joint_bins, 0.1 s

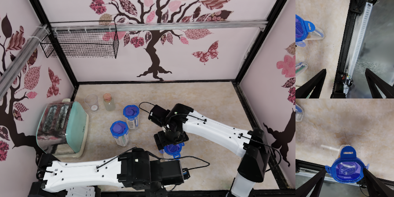R joints 54 102 92 -77 4 36, 209 -34 161, 8 2 -100, 30 -95 1, 86. L joints -87 81 83 -78 -2 -9, 17 25 219, 5 -24 -97, -98 -20 0, 91. Camera -125 51 882, 64 1 -77, -1 -100 -2

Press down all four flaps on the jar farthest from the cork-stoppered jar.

129 129 128 126 132 130 236 128 128 128 128 128 128 255
